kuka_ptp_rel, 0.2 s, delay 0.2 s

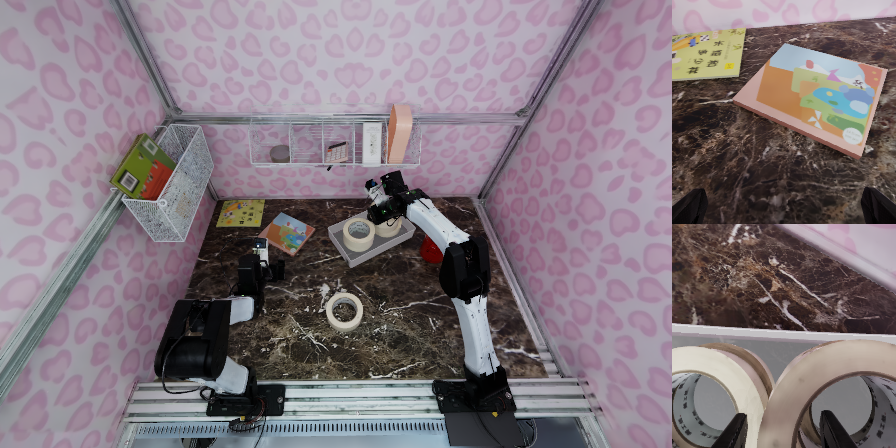R joints 20 135 124 -44 -7 -10, 555 -82 109, 48 30 -82, 53 -85 -1, 43. L joints -2 89 27 35 -1 3, 398 292 74, 89 -1 -46, -4 -100 -6, 92. Camera -106 63 879, 63 0 -78, -1 -100 -1

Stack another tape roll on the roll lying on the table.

R: PTP_REL {A1 0.03, A2 0.34, A3 0.68, A4 -0.60, A5 -0.04, A6 -0.31}
R: GRIP(38.5)
